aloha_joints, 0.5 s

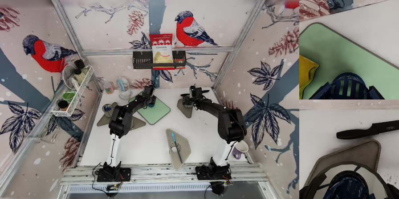R joints 9 108 74 -9 6 6, 510 -252 107, 72 -1 -70, -2 -100 0, 88. L joints -25 126 98 -17 -5 -5, 542 65 91, 66 -22 -72, -31 -95 0, 51. Camera -131 70 880, 65 1 -76, -1 -100 -2
[-0.439, 2.206, 1.711, -0.295, -0.081, -0.090, 0.58, 0.151, 1.891, 1.289, -0.156, 0.109, 0.107, 0.99]

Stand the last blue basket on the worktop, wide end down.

[-0.549, 2.179, 1.831, -0.483, -0.064, -0.126, 0.45, 0.163, 1.633, 1.206, -0.344, 0.107, 0.116, 1.00]
